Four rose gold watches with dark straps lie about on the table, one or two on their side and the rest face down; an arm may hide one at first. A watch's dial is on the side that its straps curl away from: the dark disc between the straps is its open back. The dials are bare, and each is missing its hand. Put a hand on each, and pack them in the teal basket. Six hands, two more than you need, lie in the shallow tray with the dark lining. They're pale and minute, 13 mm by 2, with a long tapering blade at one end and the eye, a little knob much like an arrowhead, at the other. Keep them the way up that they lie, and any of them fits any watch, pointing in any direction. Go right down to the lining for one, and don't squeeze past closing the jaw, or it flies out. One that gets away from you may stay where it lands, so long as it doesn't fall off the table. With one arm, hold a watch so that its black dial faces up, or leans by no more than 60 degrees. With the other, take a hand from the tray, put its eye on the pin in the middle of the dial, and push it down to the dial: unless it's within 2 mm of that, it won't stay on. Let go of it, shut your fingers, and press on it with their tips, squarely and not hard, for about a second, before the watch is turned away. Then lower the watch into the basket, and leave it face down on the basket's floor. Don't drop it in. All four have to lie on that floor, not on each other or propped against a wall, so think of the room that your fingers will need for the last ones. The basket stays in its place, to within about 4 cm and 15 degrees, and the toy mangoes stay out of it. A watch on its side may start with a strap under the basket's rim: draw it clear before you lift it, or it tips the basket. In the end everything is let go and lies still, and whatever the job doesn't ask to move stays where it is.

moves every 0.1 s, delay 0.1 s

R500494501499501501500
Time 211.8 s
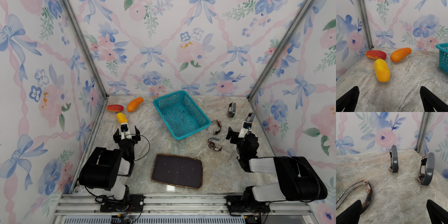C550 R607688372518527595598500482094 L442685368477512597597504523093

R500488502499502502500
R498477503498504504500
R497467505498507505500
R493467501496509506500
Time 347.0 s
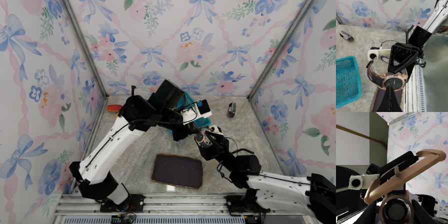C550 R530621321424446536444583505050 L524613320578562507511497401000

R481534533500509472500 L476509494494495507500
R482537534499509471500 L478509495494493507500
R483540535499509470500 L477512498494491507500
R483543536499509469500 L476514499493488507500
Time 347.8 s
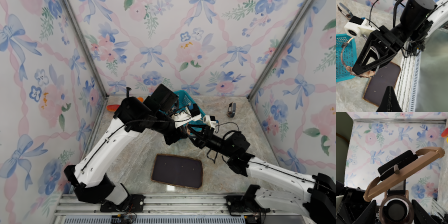C550 R519634337410488542494599515050 L516624319567574507527485405000

R495542538501508468500 L477521502494483509500
R497542538501508468500 L478520502495483508500
R498542535501508468500 L479519503495483507500
R499543534501507468500 L481519502496484507500
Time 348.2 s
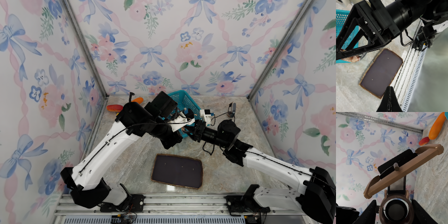C550 R516641346411511544521596518050 L511633319557582510543481412000

R501544533501507467500 L482518502496484506500
R503544533501508467500 L483518502496485506500
R505544531501508466500 L483518503496485506500
R506544529501508466500 L484518503497485506500
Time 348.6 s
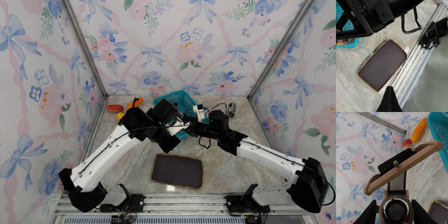C550 R512648353416533544545587521050 L508642319549587511555479419000

R507544527501508466500 L484520502497485506500
R508545525501507465500 L484521502497485506500
R510545525501506465500 L485521502497485506500
R512544526502506465500 L485521503497485506500
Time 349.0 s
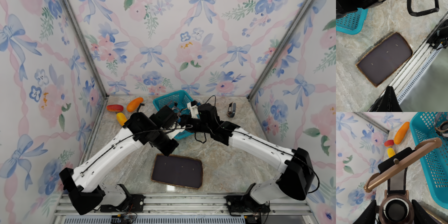C550 R510656359428553545567571523050 L505651319540591511567479428000

R518543531503505464500 L486523502496485507500
R521543534503505464500 L485525502496485507500
R526542538503504465500 L486525502497485507500
R531542541503504467500 L486525503497486507500
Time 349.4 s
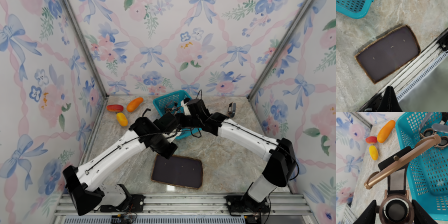C550 R510663368444568547583550526050 L502662318531595509577481439000

R533538537502504471500 L488518503498488506500
R537536538502504474500 L489515504499488505500
R538535538501504475500 L490516504499489505500
R538535541501503476500 L489519504498489506500
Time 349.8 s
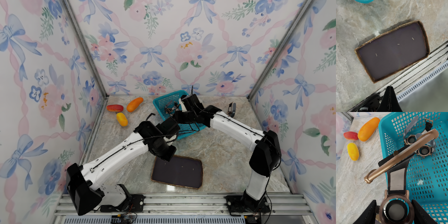C550 R515670378457577548590532528050 L500669318526596509583483448000

R533530532501504480500 L490514504498491506500
R535532530500503481500 L491514505498491506500
R536533529499503481500 L492516505498490506500
R537534536500503481500 L490520505497490507500
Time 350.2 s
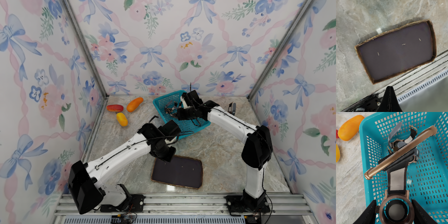C550 R521676387466581548593521530050 L500674319522597508588484454000

R534532529500504484500 L491515504498491507500
R536537526499504484500 L491516506498491507500
R535538525498503484500 L491519507498489507500
R536541530498503484500 L491525507496488509500
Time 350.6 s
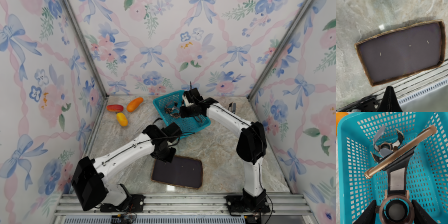C550 R527682396472583548594513531050 L500681320517598506591487462000

R533537524498503486500 L491519506497490508500
R529543519498504487500 L492523509497489508500
R522546515499504488500 L492529511497487508500
R518553516499504489500 L492538512495485510500
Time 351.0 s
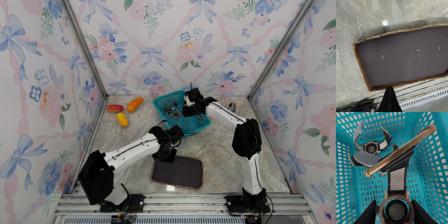C550 R532690402477585547595508531050 L500689321511599503595491470000

R514555514499504491500 L491540512496486510500
R512551511499504492500 L491534512497488508500
R511543507500504492500 L491525511499490506500
R511538506500505493500 L491518509500492505500
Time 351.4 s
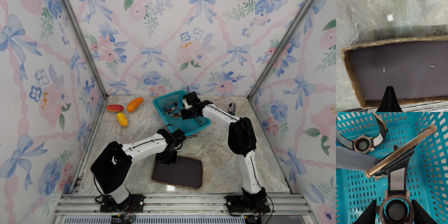C550 R531700405478586546594506532050 L501702323504600499598496480000

R511536506500505493500 L490514507501494504500
R514534504500505493500 L490508504500496504500
R515535503499505492500 L489503504500497504500
R516534501499506492500 L489500503500497504500
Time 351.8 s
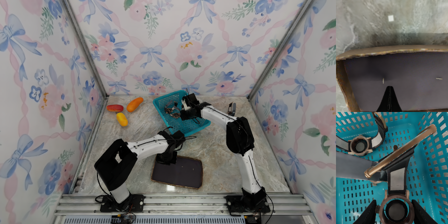C550 R530704406478585547594506532050 L501706324504600500598496483000

R515530502499506492500 L488499502499497505500
R515531500498505492500 L487499501499497505500
R515532500498505492500 L487499501499498505500
R515532499498505492500 L488499501499498505500
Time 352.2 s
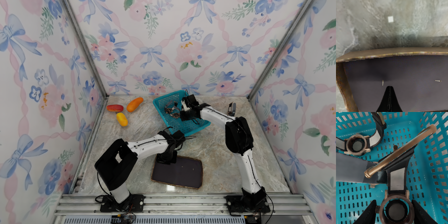C550 R530706407478585548594506532050 L500706325504600500599497484000

R515532499498505492500 L491499499499499504500
R515531498498505492500 L495499499
R515531498498505492500 L499498500
R516530498498505492500 L501498501
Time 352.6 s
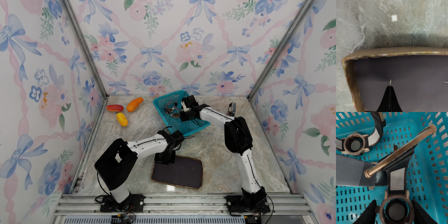C550 R530707408478585548594506532050 L498706325500600499599500485000

R516529498498505492500 L502498501
R516528497498505492500 L503498502
R516527497498505492500 L503498502
R516527497497505492500 L502499502
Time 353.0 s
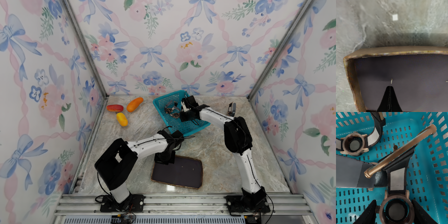C550 R530708408478585548594506532050 L498706325499600499599500485000

R516526497497505492500 L502499501
R514523497498505493500
R512516498498504494500
R507505500500503497500
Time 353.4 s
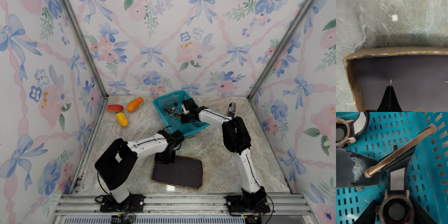C550 R532714407484586547595501530051 L498706325500600499599500485000

R506503500
R504503499
R503503499
R502503498
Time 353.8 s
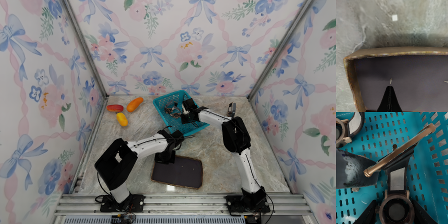C550 R533714407485586548596501528051 L498706325500600499599500485000

R502503498
R501503498
R501503498
R501503498
R501503498
R501503498
R500503498
R500503498
R501503498
R501503498
R501503498
R501503498
R501500498499500500525
R501498498499500500525
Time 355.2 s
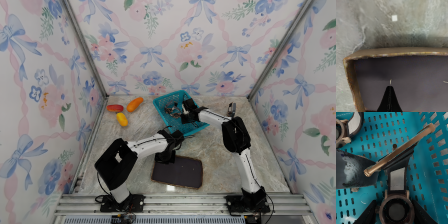C550 R533714407486586549596500528059 L498706325500600500599500485000

R500498498499499500516
R498498497
R498498497
R498498497
R499486494
R500475491
R502452485
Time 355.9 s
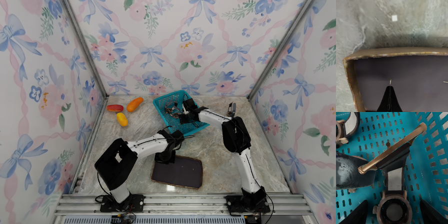C550 R534714407487586549596499527074 L498706325500600500599500485000

R504429481
R502431486
R498414489505499504500
R494427497507499505500
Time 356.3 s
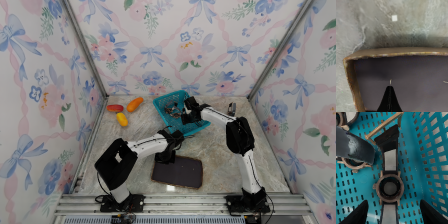C550 R537705401490590542596498528074 L498706325500600500599500485000

R495418493507499505500
R495411483507501504500
R495421485507502504500
R495414478508503504500
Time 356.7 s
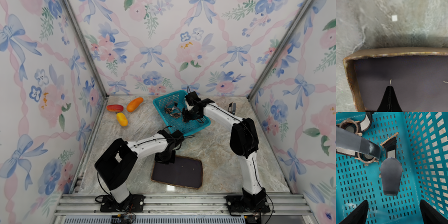C550 R537692397491590542596497528075 L498706325500600500599500485000

R510426484507504504500
R526436489506506504500
R538443495506507504500
R533453500507506504500
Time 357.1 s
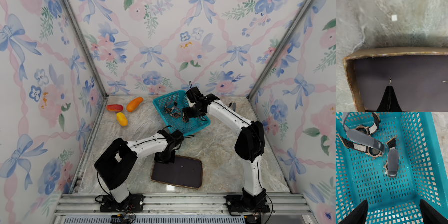C550 R541680392492590543597497525075 L498706325500600500599500485000

R535462502506505504500
R534467503505503503500
R539467504505502504500
R529465504506501504500
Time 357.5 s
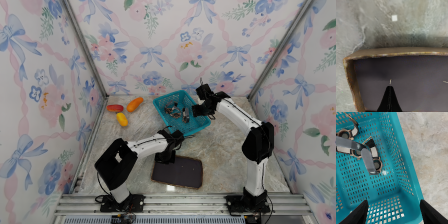C550 R554678393497591542598496517075 L498706325500600500599500485000

R530464504507500505500
R530465504507499505500
R534468504507499505500
R526468505508499505500
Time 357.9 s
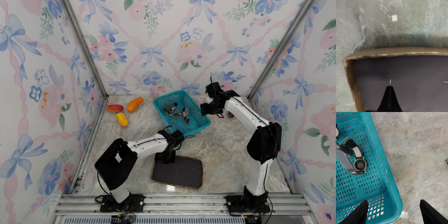C550 R566677394498591541599496513075 L498706325500600499599500485000

R528470507508499505500
R528471508509499505500
R532472510509499505500
R525470510510499504500
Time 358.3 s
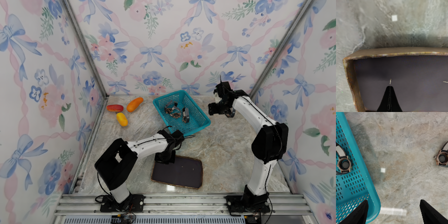C550 R578679395499592538599497510075 L498706325500600499599500485000

R526471512511499504500
R526474513511499504500
R531477514511499504500
R524474514511499504500
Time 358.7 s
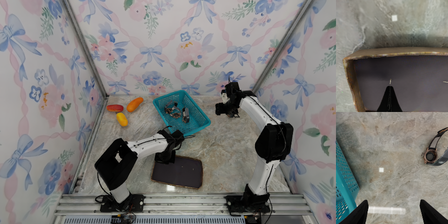C550 R589681397500593538600497507075 L498706325500600500599500485000

R526478515511499503500
R525482517511498503500
R529488518510498503500
R522488517510498502500
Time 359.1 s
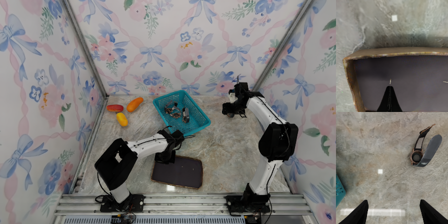C550 R600681398501592540600498503075 L498706325500600500599500485000

R523495521509499502500
R520504524508498502500
R523510527508499502500
R517504524508498502500
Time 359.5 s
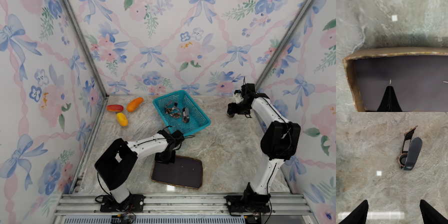C550 R609687402502592540600498501075 L498706325500600500599500485000

R513504528510499502500
R507506534511498502500
R505513539511498502500
R503508534510498502500
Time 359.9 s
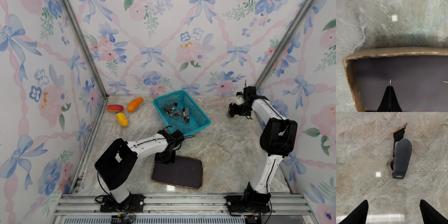C550 R614696406502591540600498499075 L498706325500600500599500485000

R499501534511498502500
R498491535513498501500
R496488536514498501500
R495489534513498501500
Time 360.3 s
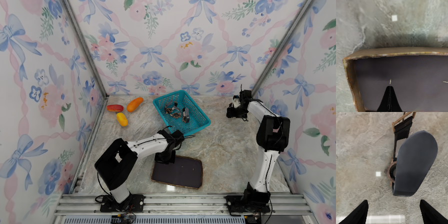C550 R615705410502592540600498499075 L498706325500600500599500485000

R496487530511498502500
R496485529511499502500
R495482528511498502500
R495482526511498502500
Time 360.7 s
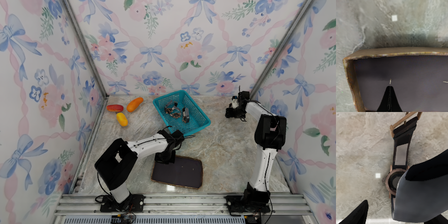C550 R615709413502591541600498499075 L498706325500600500599500485000

R494483524511498502500
R493483524511498502500
R493484524510498502500
R493484522509498502500
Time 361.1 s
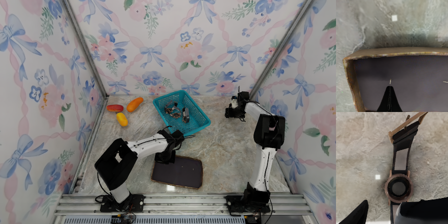C550 R615711415502590543600498499075 L498706325500600500599500485000

R493483520509498502500
R493479519509499502500
R494476520510499502500
R494476519510499502500
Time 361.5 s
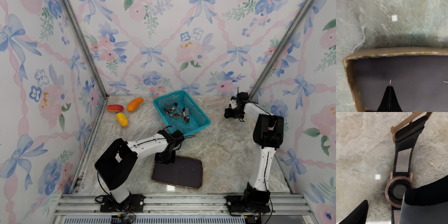C550 R615712415502591542600498499075 L498706325500600500599500485000

R494476519509498502500
R495477517509498502500
R496481513507499501500
R498489506504499501500
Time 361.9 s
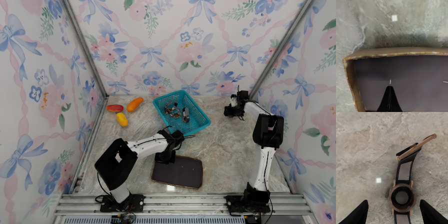C550 R614708420500588548600500500075 L498706325500600500599500485000

R499492502
R500493501
R501493500
R501494500
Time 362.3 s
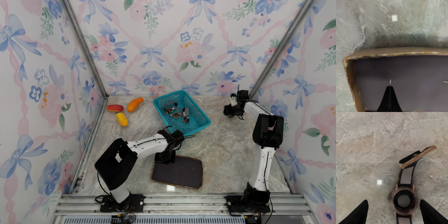C550 R613708420499587549600500501075 L498706325500600500599500485000

R501494500
R501494500
R501494500
R501495500
R501496500
R501498499
hold
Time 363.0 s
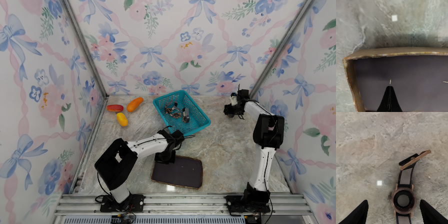C550 R613706420499587550600500501075 L498706325500600500599500485000

R501502498
R500502498
R500502498
R500502498
R501502498
R500502498
R504506501499502500500 L500503502500503500519
R507509504499503500500 L500506504499506500519
R509513505499503500500 L501508503500506500512
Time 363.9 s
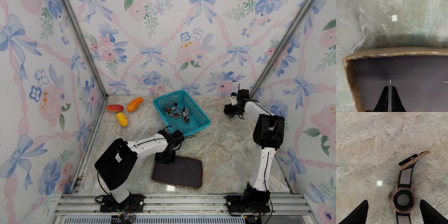C550 R613706420499587550600500501075 L498706325500600500599500484018

R508518506499503500500 L500510503499505500500
R509526503498503500500 L499511502499503501500
R508531502497502500500 L498513501
R507532502497502500500 L497512500
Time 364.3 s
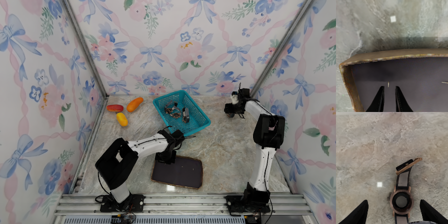C550 R614705422500586551600500499075 L499707326501600500598499481018

R507535501497501500500 L496512499
R506535501 L495511498
R506534500 L495512498
R506536499497501500500 L494514497498501502500
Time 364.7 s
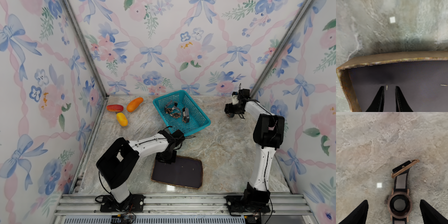C550 R615706423500585552600500499075 L500707327502600501598498481018

R505537497496501500500 L493516497498501502500
R504537497495501500500 L493514496498501502500
R504535496495501500500 L493512497498501503500
R504533496495501500500 L494510497498501502500
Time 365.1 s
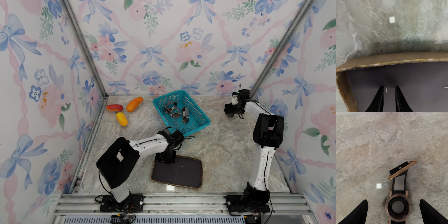C550 R615707423500585552600500499075 L500709327502600501598498480018

R503531497496501500500 L494510497497501503500
R503531497496501500500 L494510497497501503500
R503528496496501500500 L494510497497501503500
R502520496497500500500 L494508497
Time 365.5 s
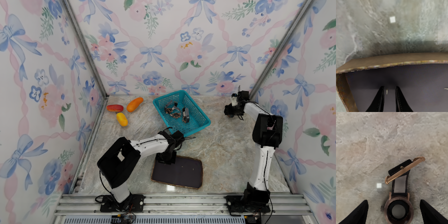C550 R616714422500587550600501498075 L499710327501600500598499480018

R502507499 L496505498
R500500500 L500500500500500500500
hold
hold
